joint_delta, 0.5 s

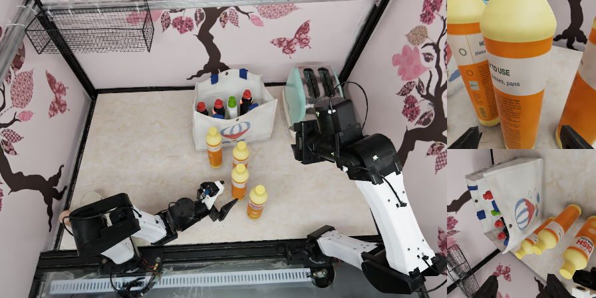R joints 24 64 95 -76 0 105, 236 -200 361, 63 28 -72, -74 -4 -67, 46. L joints -63 91 13 67 -8 -2, 185 -20 113, 55 -81 -19, -83 -56 -1, 71. Camera -136 -8 962, 50 -1 -87, -4 -100 -2

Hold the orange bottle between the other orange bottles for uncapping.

R500500500500500500501 L514645587599512503499
